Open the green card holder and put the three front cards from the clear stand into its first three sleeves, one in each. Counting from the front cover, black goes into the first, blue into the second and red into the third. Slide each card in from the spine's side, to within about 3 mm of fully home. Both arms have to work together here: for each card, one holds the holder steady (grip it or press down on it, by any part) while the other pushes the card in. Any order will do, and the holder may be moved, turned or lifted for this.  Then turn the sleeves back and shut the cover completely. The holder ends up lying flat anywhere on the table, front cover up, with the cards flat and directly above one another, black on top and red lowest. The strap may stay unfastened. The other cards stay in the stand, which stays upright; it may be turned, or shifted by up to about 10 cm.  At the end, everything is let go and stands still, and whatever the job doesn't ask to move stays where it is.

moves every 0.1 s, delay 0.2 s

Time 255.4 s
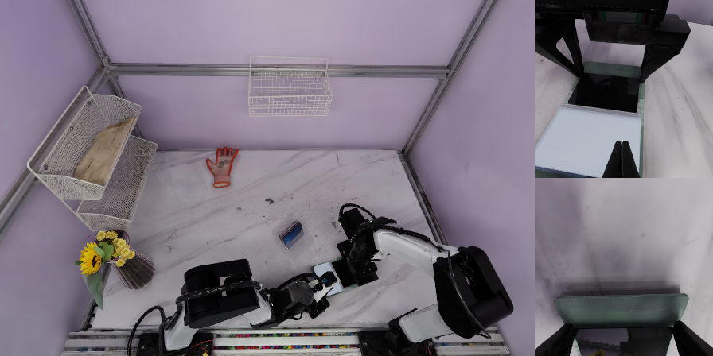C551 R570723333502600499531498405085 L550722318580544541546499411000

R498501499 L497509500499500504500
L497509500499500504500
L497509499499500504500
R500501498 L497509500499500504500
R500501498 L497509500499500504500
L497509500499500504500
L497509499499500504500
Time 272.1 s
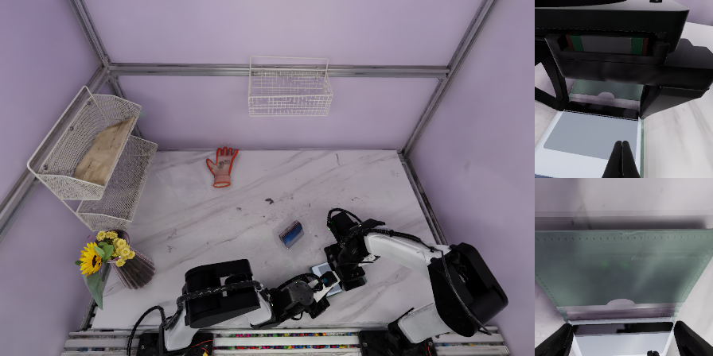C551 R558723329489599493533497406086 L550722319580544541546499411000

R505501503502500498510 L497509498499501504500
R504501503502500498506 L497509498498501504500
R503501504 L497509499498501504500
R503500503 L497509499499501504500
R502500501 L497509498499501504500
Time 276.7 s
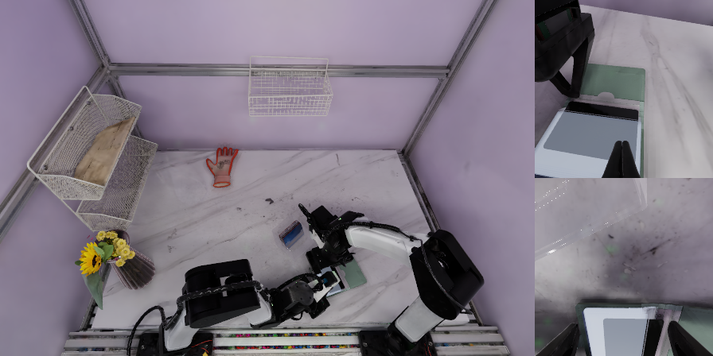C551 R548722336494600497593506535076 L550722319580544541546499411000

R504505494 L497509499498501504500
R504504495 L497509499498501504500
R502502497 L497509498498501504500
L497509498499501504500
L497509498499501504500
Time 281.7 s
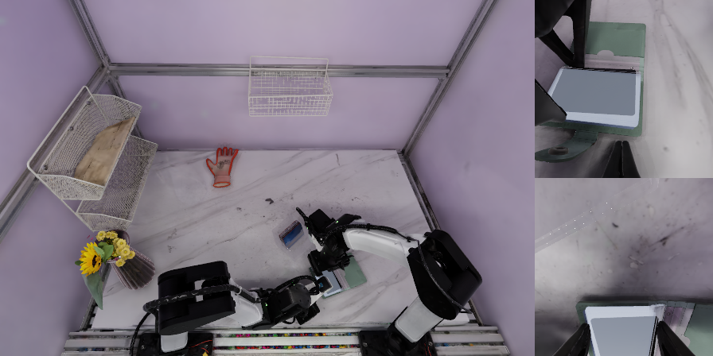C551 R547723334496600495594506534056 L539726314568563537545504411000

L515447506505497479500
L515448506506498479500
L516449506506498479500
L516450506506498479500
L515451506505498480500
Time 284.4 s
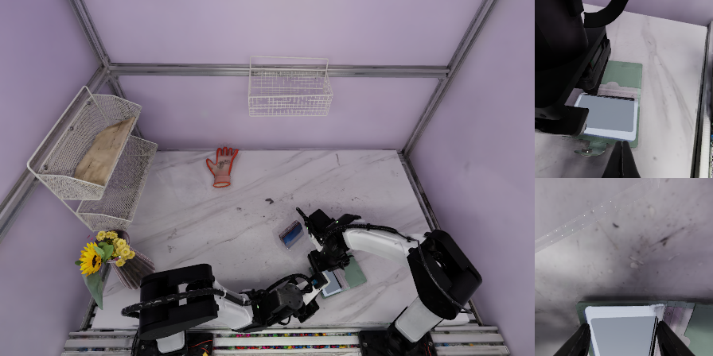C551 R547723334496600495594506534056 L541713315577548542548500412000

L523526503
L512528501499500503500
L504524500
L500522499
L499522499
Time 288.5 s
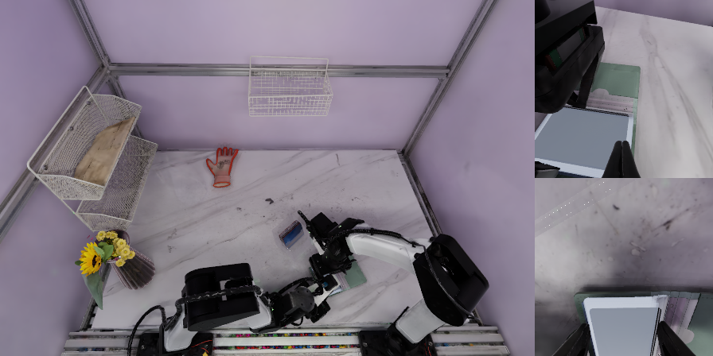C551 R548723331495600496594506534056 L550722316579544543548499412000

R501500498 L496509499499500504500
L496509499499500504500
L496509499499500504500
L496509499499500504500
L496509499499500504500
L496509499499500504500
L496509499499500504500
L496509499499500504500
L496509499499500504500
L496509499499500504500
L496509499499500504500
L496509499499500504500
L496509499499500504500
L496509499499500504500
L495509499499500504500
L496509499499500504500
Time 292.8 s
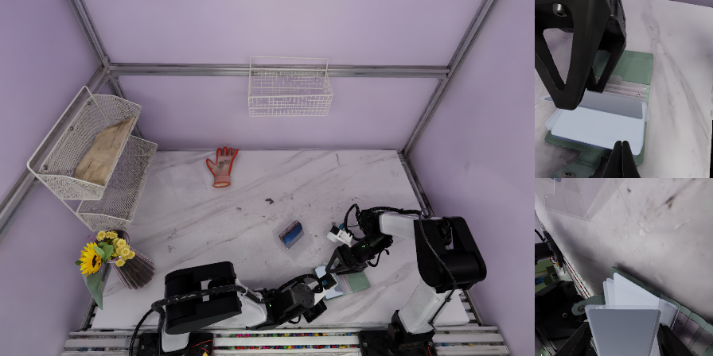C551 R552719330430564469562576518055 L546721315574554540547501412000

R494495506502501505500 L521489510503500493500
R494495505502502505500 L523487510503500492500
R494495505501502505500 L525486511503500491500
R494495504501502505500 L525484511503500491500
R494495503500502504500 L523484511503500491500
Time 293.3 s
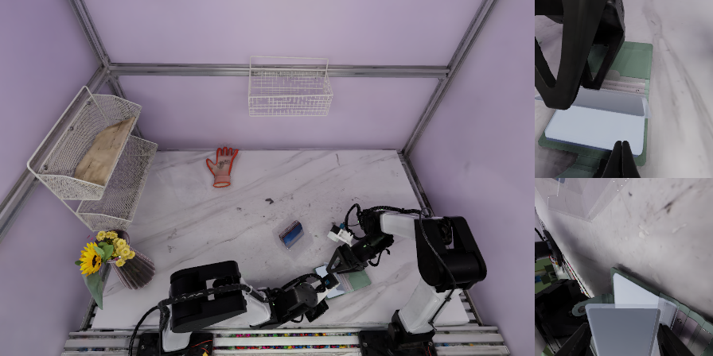C551 R553719331429564470561577521055 L547723316573556540547501412000

R494495502498502504500 L521484510503500491500
R494495501498503503500 L520485509503500490500
R494495501497503503500 L520485509503500490500
R494495501497503503500 L520485509503500490500
R494495501497503503500 L520485509503500490500
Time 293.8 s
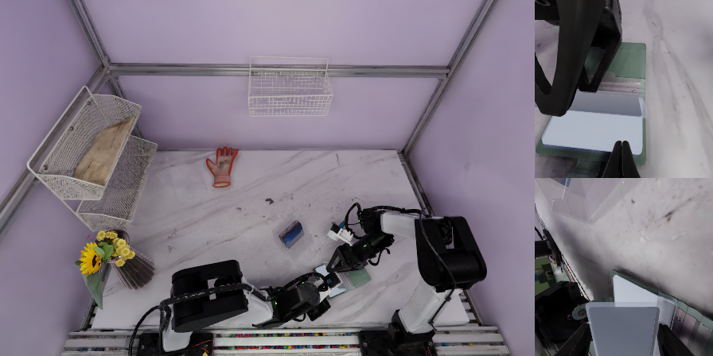C551 R553719332429564471560577523055 L548723317573556540547501412000

R494495501497503503500 L519485509503500490500
R494495500497503503500 L519485508503500490500
R494495500497503503500 L519485508503500490500
R494495500497503503500 L519485508503500490500
R494495500497503503500 L519485508503500490500
R494495500497503503500 L519485508503500490500
R495495500497503503500 L519485508503500490500
R500500500500500500500 L500500500500500500500
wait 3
L502499501
L502499501
L499494500501500496500
L496489499501500494500
L497484499502500492500
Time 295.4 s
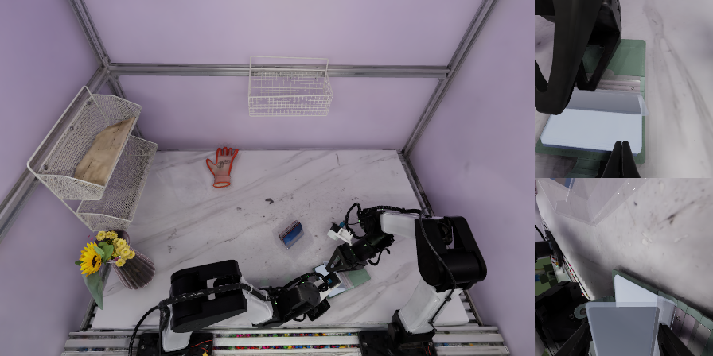C551 R552719332428563471559577523055 L548723317572557540547502412000

R503503500 L501476500503500491500
R505505500501499496500 L505471501503500490500
R506505500501498496500 L507466503504500488500
R506505500501498496500 L507470503504500489500
R505505500501499496500 L506477502503500491500
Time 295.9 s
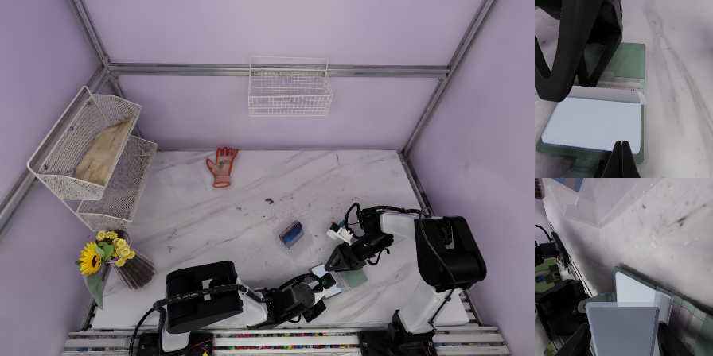C551 R551718332426561471557579521055 L545722316573555540547501412000

R505504500501499496500 L506483502503500493500
R505504500501499497500 L505484502502500494500
R505504500501499497500 L505485502502500494500
R504504500501499497500 L505485501502500495500
R503503499 L505486501502500495500
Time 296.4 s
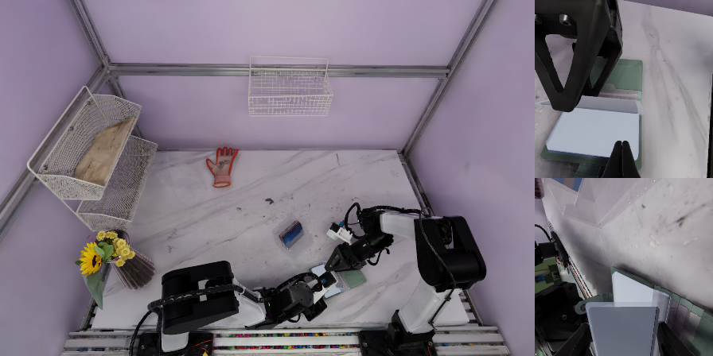C551 R551718332427561471558579521055 L546719316576551541548500412000

R503503499 L503489501502500496500
R503503499 L502494501
R503503499
R502503499
R502503499 L499502501
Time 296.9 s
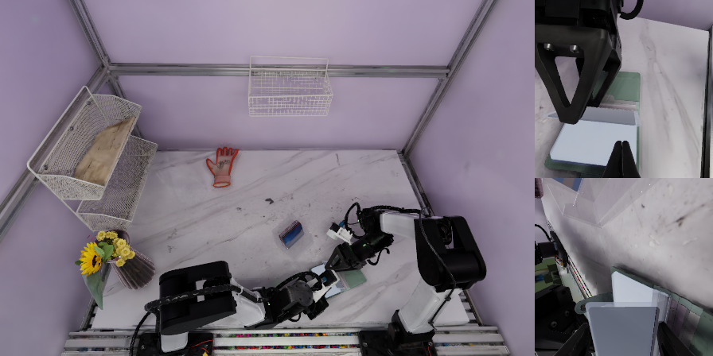C551 R551718332427562471558579522055 L547715317578546542547499412000

R502503499 L499502501
R503503499 L499502501
R503503500 L499502501
R502503499 L499502501
R502503499
R502503499
R502503499
R502503499
R502503499 L502507500499500503500
R502503499 L504512501498500504500
R501503499 L504512501498500505500
R501503499 L507512502498500505500
R502503499 L509512502498500504500
R502503499 L509512503498500504500
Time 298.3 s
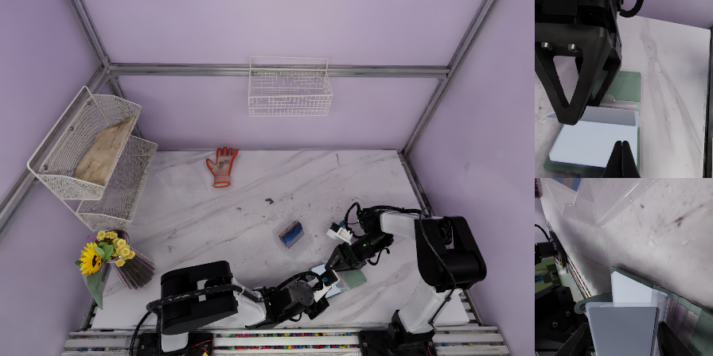C551 R551718332427562471558578522055 L548716317577548542547500412000

R502503499 L509512503498500504500
R502503499 L509511503497501504500
R502503499 L510510503497501504500
R501503499 L508509502498501503500
R501503499 L505510501498500503500
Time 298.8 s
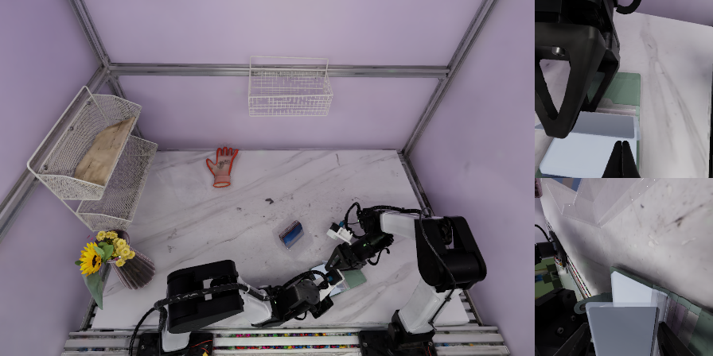C551 R551718332427562471558578522055 L551717318577549542548500412000

R501503499 L503508501498500503500
R502503499 L503507500498501502500
R502503499 L503507500498501502500
R502503499 L503507500
R502503499 L502506500
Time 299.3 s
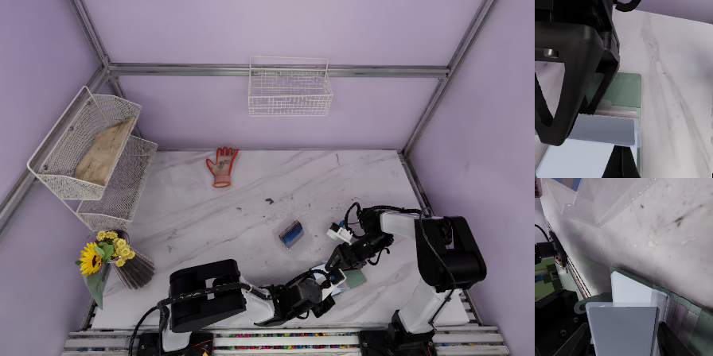C551 R551718332427562471558578522055 L552718318576550541548501412000

R501503499 L501505500
R501503499 L500503500
R501503499
R502503499
R502502499
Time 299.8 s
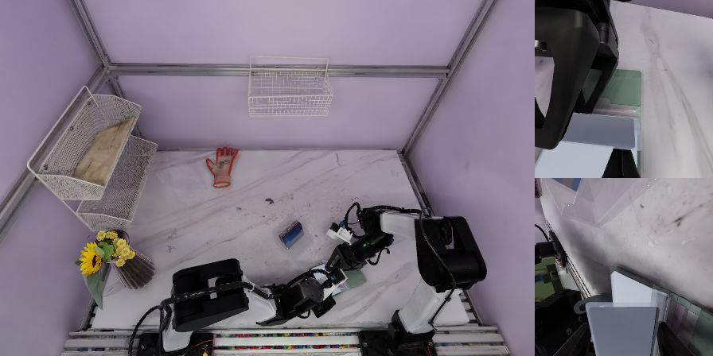C551 R551718332427562471558578522055 L552719318575552540547500412000

R502503499
R501503499
R501503499500499499514 L500500500500499500490
R501503499
R500500499500500501496
R498500500500501501491
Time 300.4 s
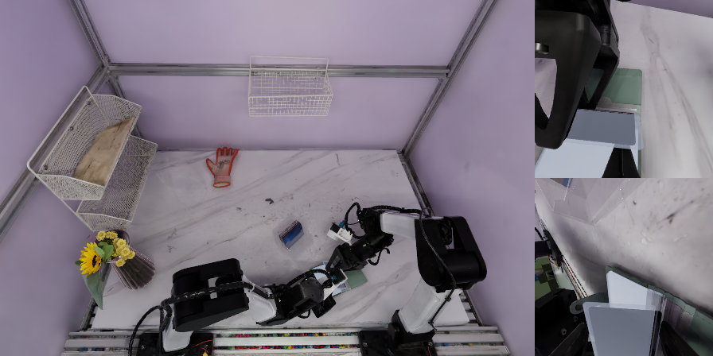C551 R552719332429564471560577523067 L552719318575552540547500412000

R497499500
R495497500499501504500
R496496500499502504500
R496497500499502504500
R496497500499501503514
R496497500499501503514
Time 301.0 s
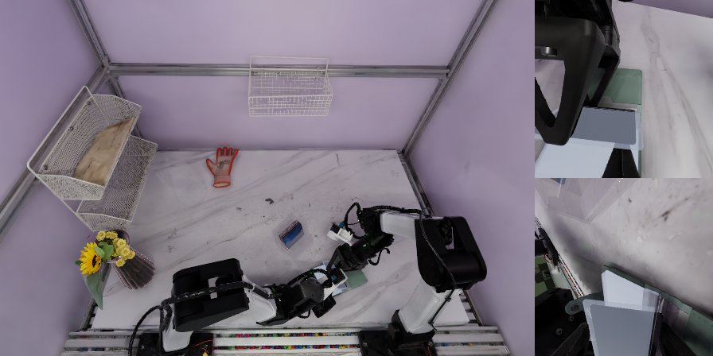C551 R553720332431566471561575524058 L552719318575552540547500412000

R498499501500500502508
R499502501
R500502501
R500502501
R509491505
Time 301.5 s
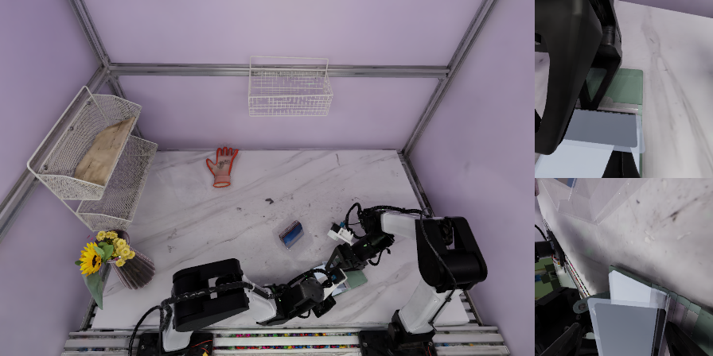C551 R552718332428563471559578522070 L552719318575552541548500412000

R518480508
R522469513503499500500
R521461516505499502500
R509458519516496504509 L503497502496501507500
R500457521527493506509 L506494504492501514500
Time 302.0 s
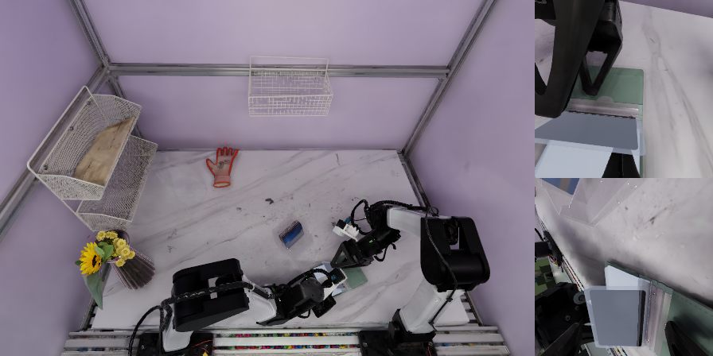C551 R559714336430566473562575524071 L552719318575552541548500412000

R494456526536492507512 L510490505490501518500
R491456533541492508508 L507489506489501519500
R488457539544492509511 L503495506489501518500
R486457542545492510507 L502502505490501516500
R479455539545491511506 L503511504492501514500
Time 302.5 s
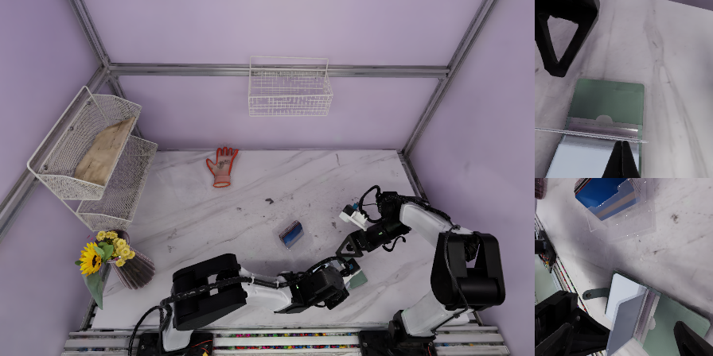C551 R560703344430571493558561554090 L560713322566565537548501412000

R473454533544490511500 L506518504493501512500
R466454526543490511500 L504521503494501510500
R463453523543490511500 L503518501495501507500
R461451522542491511500 L503514501496501505500
R460449523542491511500 L505511501497501504500
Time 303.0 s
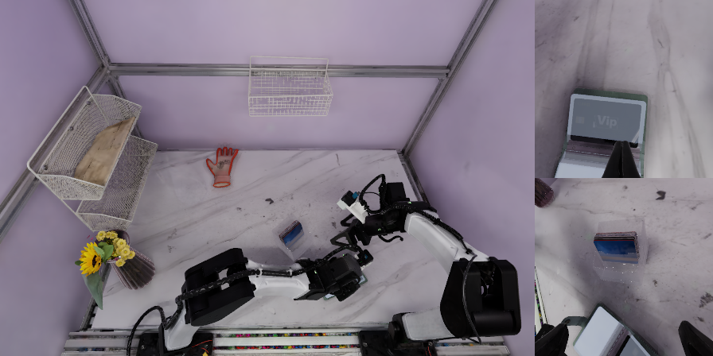C551 R553694354427565520548529583095 L564716325558574533548501412000

R471456520532494510500 L504507501497501502500
R483465516522497508500 L501505500
R492472512513499506500 L487491493500501497500
R494477507509498505500 L476478486502501493500
R494479503507498505500 L462475479505501487500
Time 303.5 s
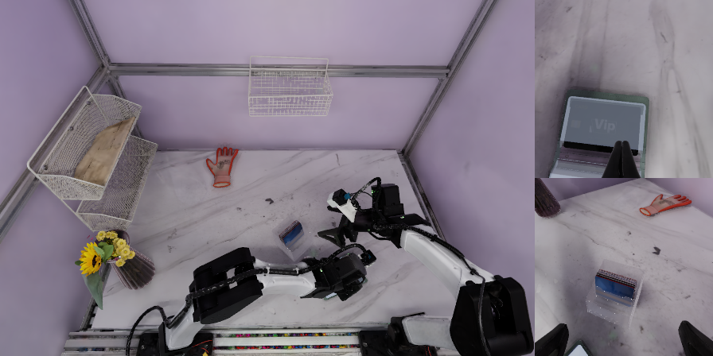C551 R544686359422553533542505591095 L565718325556576532548501412000

R494480502506498505500 L461466477508500480500
R485496498506505504500 L465471479511500476500
R475515494504512503500 L469480481511500475500
R470534492502519502500 L473488486511500475500
R473538501501526501500 L476489489511499475500
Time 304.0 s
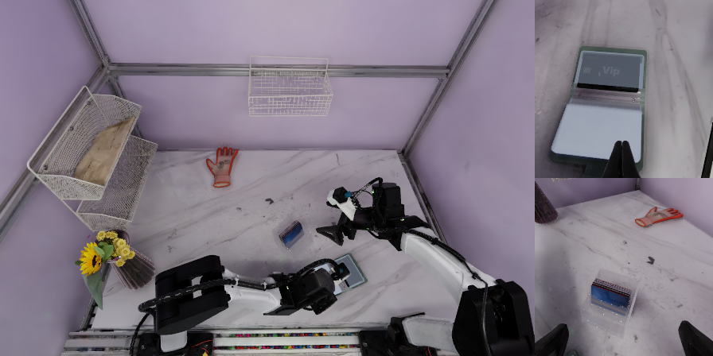C551 R541684358421549537543501590095 L547718317563570535547501412000

R479530513504529502500 L491480495509500479500
R482522521506528503500 L504471500507500482500
R485521525506526503500 L512468504506500485500
R487520524506524503500 L507476502504500490500
R493509521506518503500 L503483501503501493500
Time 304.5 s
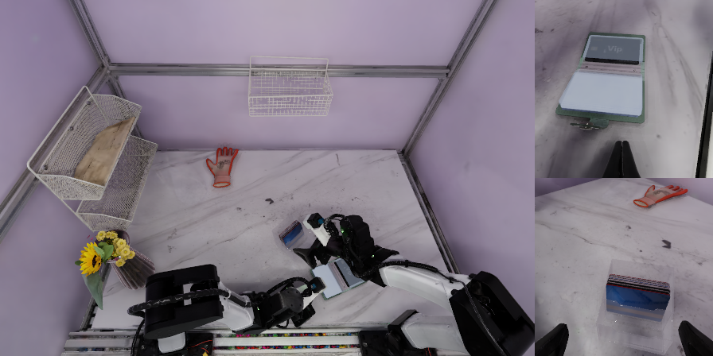C551 R528704352432553551561502579095 L538720313573555540548500412000

R499498517506513503500 L501487500503501495500
R504491515505509503500 L500490499502501496500
R503494510504506502500 L500494499
R502497507502504501500 L500498499
R502499505502503500500
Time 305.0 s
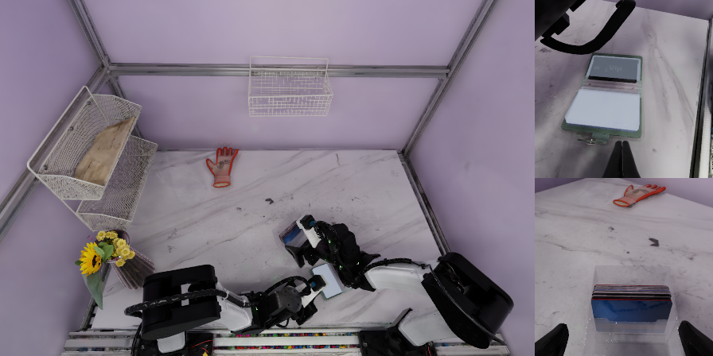C551 R526707356438549561571501571095 L539715313577549541548499412000

R501501503 L499502499
R501502502 L499502499
R500503500
R500502499
hold
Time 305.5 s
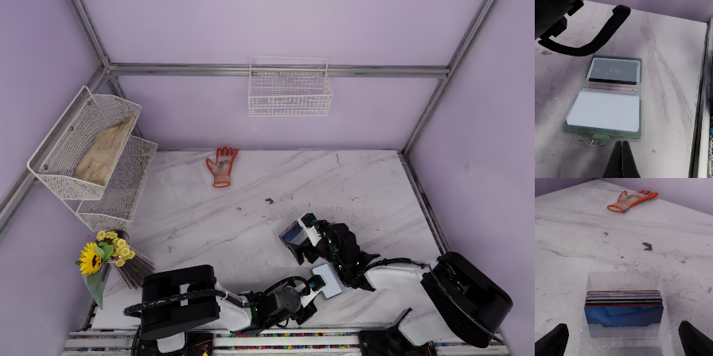C551 R526706357440548564573500569095 L539715313577549541548499412000

hold
R498502501
R496504503
R494505505
R493502507500499501500
R491497510
R490493511502499503500
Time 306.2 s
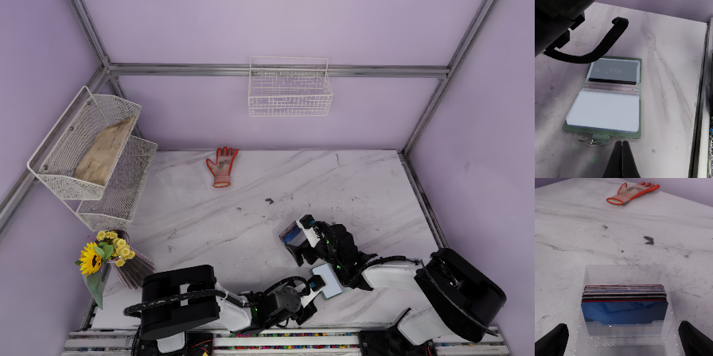C551 R526710357441551563573500569095 L539715313577549541548499412000

R491491511503499503500
R493491509502499503500
R494492508502499503500
R494492508502499503500
R494492508502499502500
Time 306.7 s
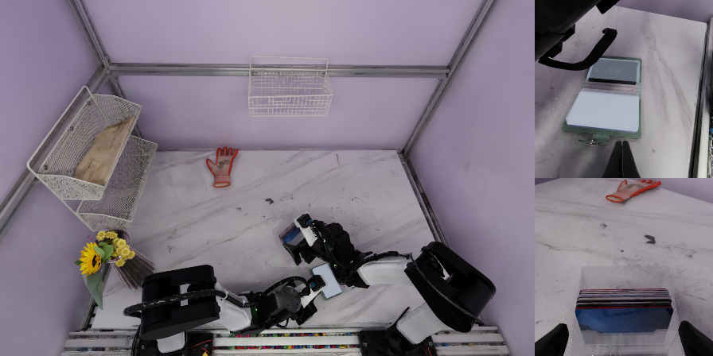C551 R524711359441550563573500569095 L539715313577549541548499412000

R494492508
R493492508502499502500
R495493507
R496493506
R496492505
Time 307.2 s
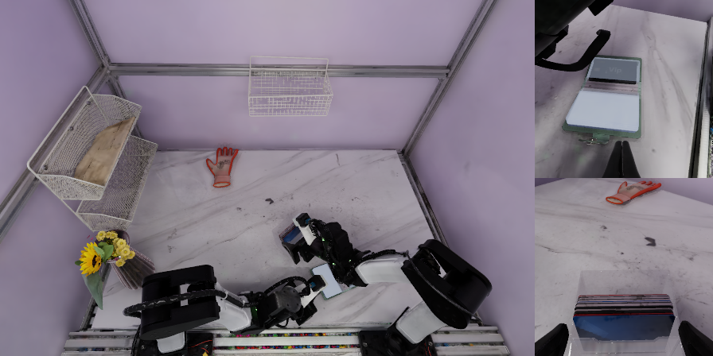C551 R524711360440550563572500569095 L539715313577549541548499412000

R496492505
R496492505
R497493504
R498496502
hold
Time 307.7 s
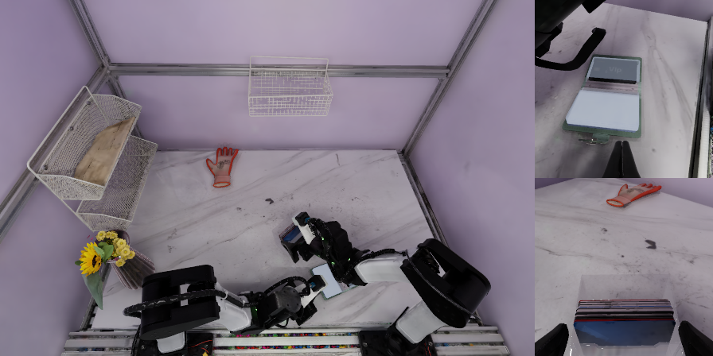C551 R522710361439548563572500569095 L539716313577549541548499412000

hold
hold
R500500501
hold
R501500501500501500500
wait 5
R501501501
R501500501
R501501501500501500500
R502500501
R502500501
R502500501
R502500501
hold
hold
hold
hold
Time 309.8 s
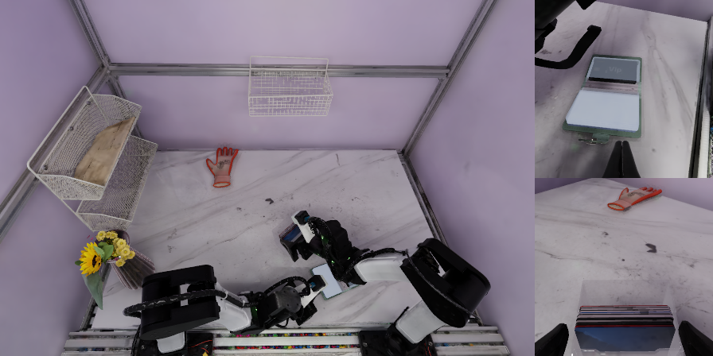C551 R522709361439548563572500569095 L539716313577549541548499412000

R500500500500501499495
R500500500500500500495
R500500499500500500492
R499500499500500500492
R499500499500500500492
R499500499500500500492
R500500500500500500495
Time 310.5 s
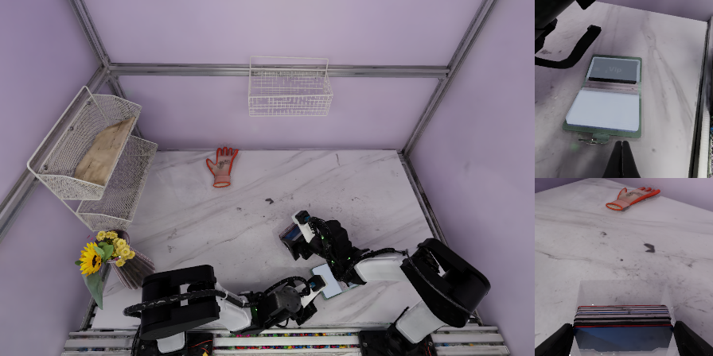C551 R523709361440548564572500569085 L539716313577549541548499412000

R500500500500500500492
R500500500500500500495
R500500499500500500495
R500500500500500500495
R500500500500500500506
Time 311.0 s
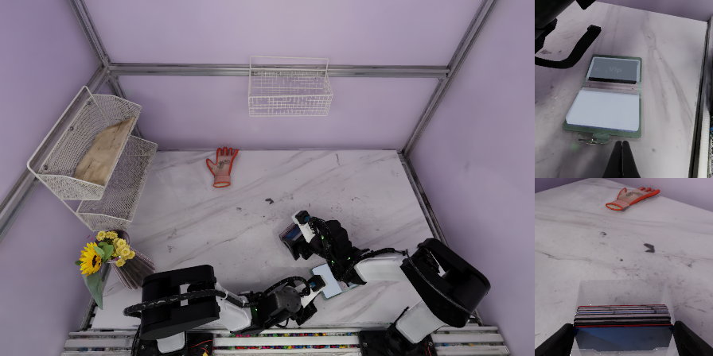C551 R523709361440548564573500569084 L539716313577549541548499412000

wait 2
R500497500
R499494501
R497488502
R496481504
R496482504
R498487503
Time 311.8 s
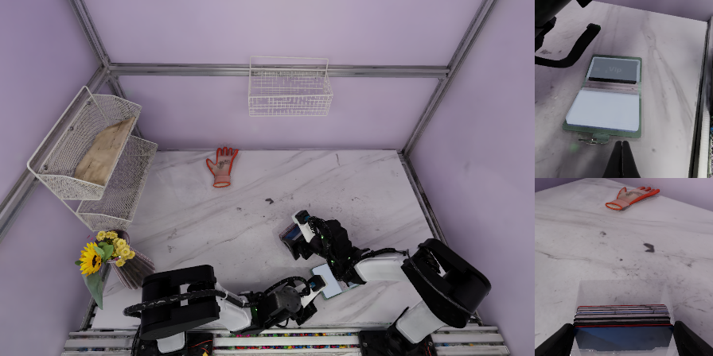C551 R522708362440548564573500569084 L539716313577549541548499412000

R500496500
hold
hold
R499497500
R499496501
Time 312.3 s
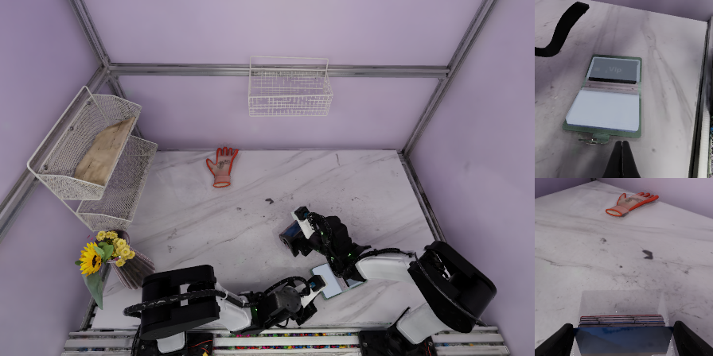C551 R522706362440548564573500569084 L539716313577549541548499412000

R499496501
R499496501
R500498501
hold
hold
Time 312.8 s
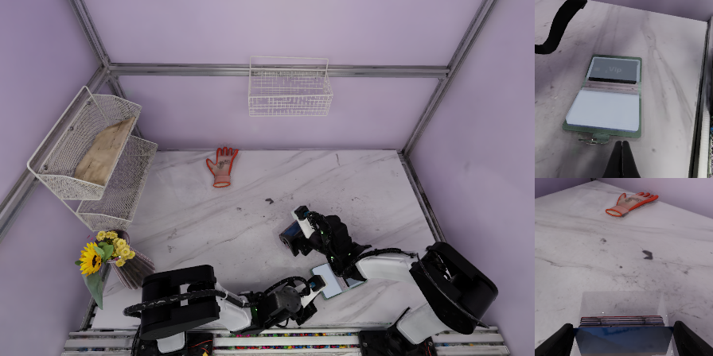C551 R522705363440548564573500569084 L539716313577549541548499412000

hold
R495486504
R491473509
R499471507496507501500
R511480501490514502500
R526502490482522501500
R535515485477527501500
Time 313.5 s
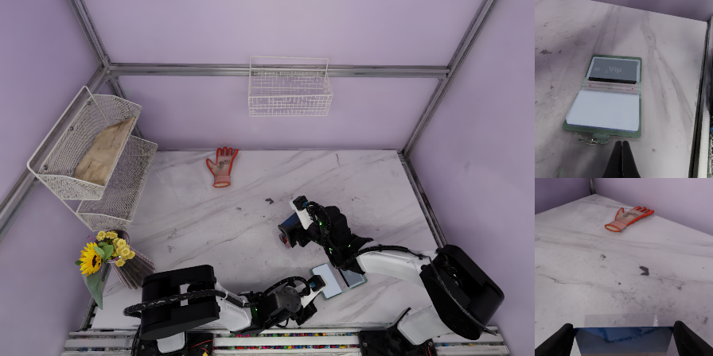C551 R520693366441545567576502565084 L539716313577549541548499412000

R539519484475530501500
R542517484475532502500
R542514485475533502500
R543514484475534502500
R544514482474534502500
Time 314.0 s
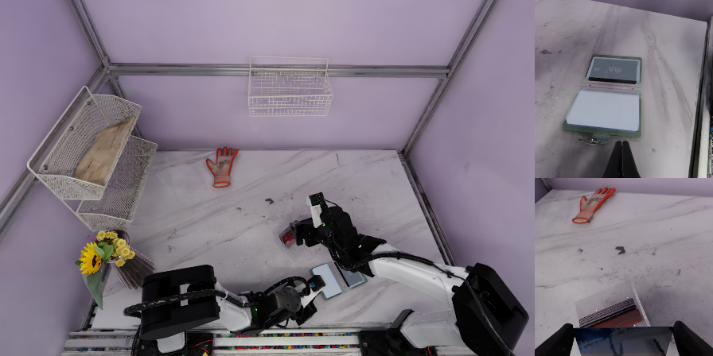C551 R533694362463561570593519533084 L539716313577549541548499412000

R545516481474534502500
R546517479474534502500
R547519478474535501500
R546522475474535501500
R544525473474535501500
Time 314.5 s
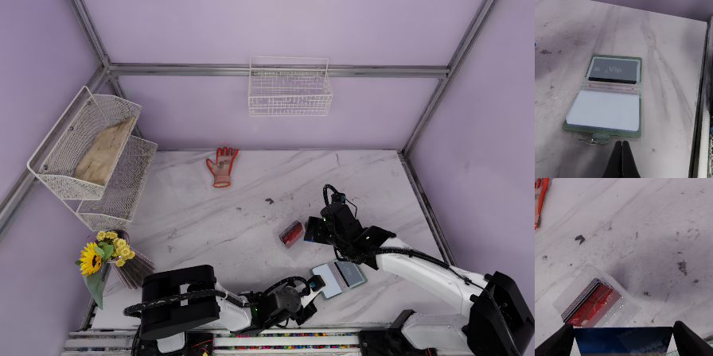C551 R546696357484578560595529488084 L539716313577549541548499412000

R543530470474534501500
R540534468473534501500
R537536466473533501500 L512501502500499500500
R534535465472533502500 L524502503500498500500
R533533464473532503500 L532505505500497500500
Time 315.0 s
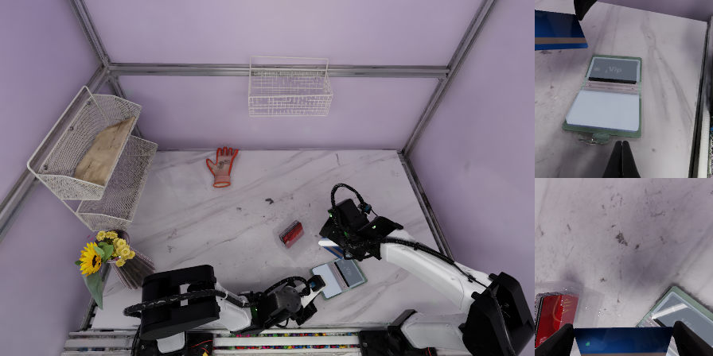C551 R560703349501592540578524443084 L539715313577549541548499412000

R533532463473532503500 L531510506500496501500
R530533463473530503500 L517517506500496503500
R528535461473528503500 L506522505500496503500
R519537465478519501500 L500524504500497502500
R511537470483511499500 L500522504500497501500
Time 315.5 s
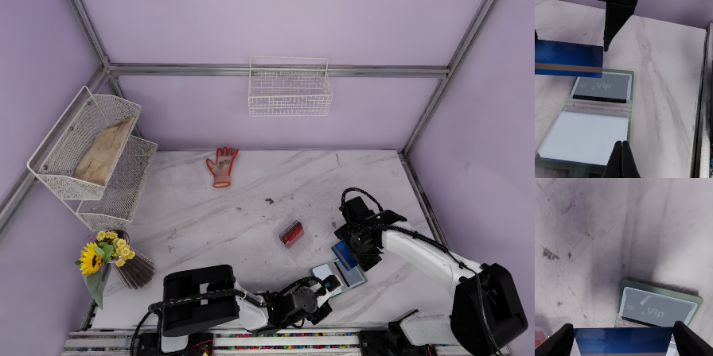C551 R571711342504599516547512412084 L549718314577549542548500412000

R504532476488504499500 L501520503
R501527482491502499500 L501519503
R499520485493501499500 L501514503
R498516485494500498500 L498514502
R499514484493499498500 L496514501499498502500
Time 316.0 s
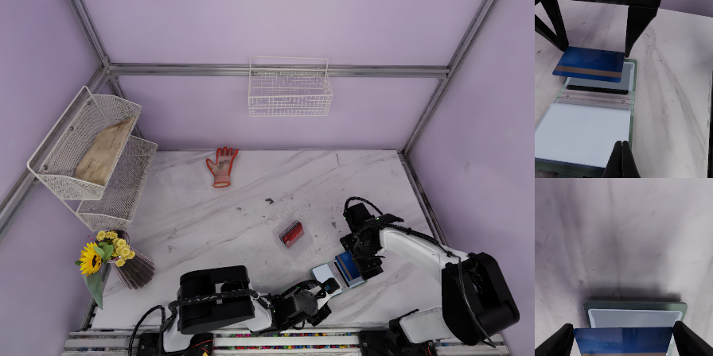C551 R573719338504600506537505407084 L550722314577547543549500413000

R502512483493499497500 L496514501499498503500
R504512484493500497500 L496514501499498503500
R505512484492499497500 L496514501499498503500
R505512483492499497500 L495514501499499504500
R505512483492499497500 L495514500499499504500
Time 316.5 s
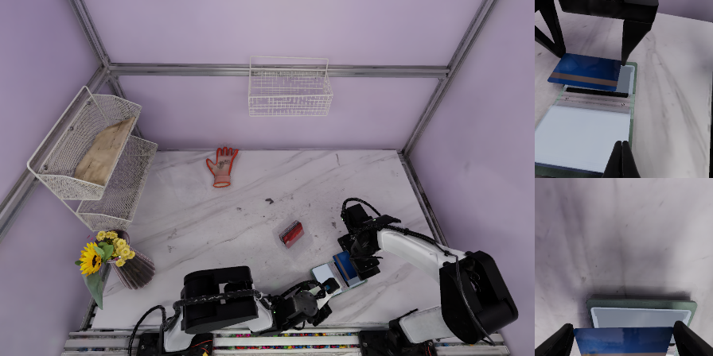C551 R572720338503600508537506407085 L551722314578546544550499413000

R504509485493499497500 L494513500499500505500
R503505489495499498500 L494513500499500505500
R502502493497499499500 L494513500499500506500
R502501495 L494513499499500506500
R502500496 L494513499499500505500
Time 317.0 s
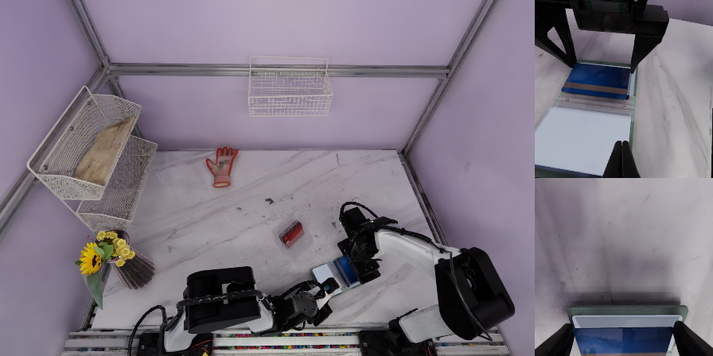C551 R572722335505600502538500407085 L551723315578545544550498413000

R501500498 L495512499499500505500
L495511499499500505500
L495511498499500505500
L495511499499500505500
L495511499499500505500
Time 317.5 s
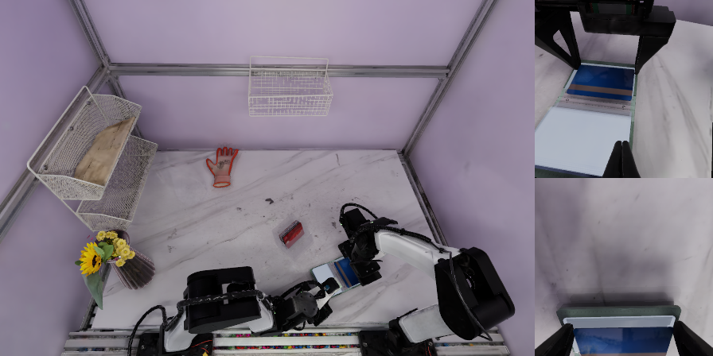C551 R573723334505600500538498408085 L551723315578545545550499414000

L494511499499500505500
L495511498499500505500
L495511498499500505500
L494511499499500505500
L494511499499500505500
R498501501500501501500 L494511499499500505500
R496502501499501502500 L495511498499501505500
R494503500499501504500 L495511499499500504500
R493504500499501504500 L495511498499500504500
R492504500499501503500 L495511498499501505500
R492504501 L494511499499500504500
R492503501 L495511499499500504500
R491503501 L495511498499501505500
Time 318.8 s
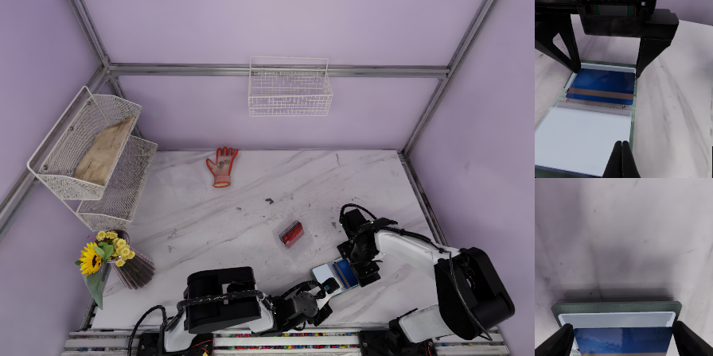C551 R571723333502600499538498408085 L551723315578544545550499414000

R492503501 L495511498499501505500
R494503502 L495511498499501504500
R496503502 L495511497499501504500
R496503502 L495511497499501505500
R496503502 L495511497498501505500
